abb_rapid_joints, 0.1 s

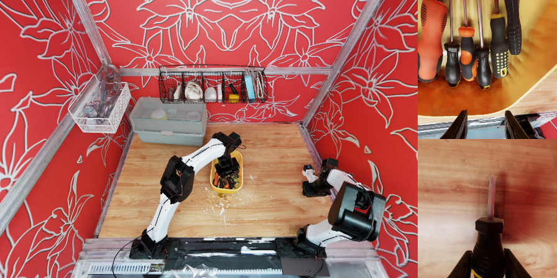R joints -25 86 46 -42 -4 -30, 235 -416 28, 15 -1 -99, 5 -100 1, 33. L joints -42 126 113 -75 19 -58, 286 -28 97, -20 -25 -95, 28 -94 19, 42. Camera -142 77 892, 65 0 -76, -1 -100 0
T_ROB_R: MoveAbsJ [-25.4,86.2,46.2,-42.4,-4.3,-29.6], vmax, fine, tool0;
T_ROB_R: g_MoveTo 33.0;
T_ROB_L: MoveAbsJ [-41.7,126.0,112.9,-74.6,19.2,-57.6], vmax, fine, tool0;
T_ROB_L: g_MoveTo 41.7;

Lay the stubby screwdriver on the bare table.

T_ROB_R: MoveAbsJ [-25.2,85.6,44.9,-41.4,-5.6,-30.1], vmax, fine, tool0;
T_ROB_R: g_MoveTo 0.0;
T_ROB_L: MoveAbsJ [-41.8,127.2,112.5,-75.2,19.6,-58.3], vmax, fine, tool0;
